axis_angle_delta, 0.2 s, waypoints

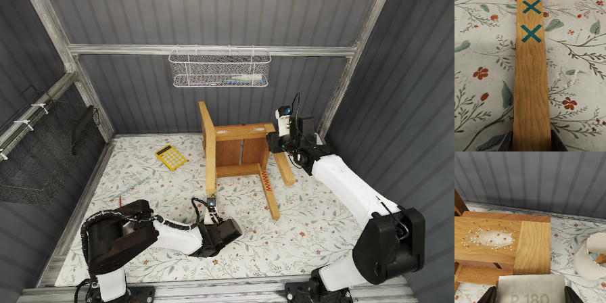R 449 -203 277, 85 19 -49, 21 -98 -1, 54. L 253 29 21, 77 1 -64, 1 -100 0, 28. Camera -121 -5 805, 68 -3 -73, -2 -100 2

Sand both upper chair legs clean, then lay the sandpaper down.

right position: -5.1 -0.7 -2.5; rotation: -0.28 0.96 0.01 6.7; gripper: 5.0
left position: -0.1 0.0 -0.2; rotation: 0.05 0.94 -0.33 0.8; gripper: 1.9
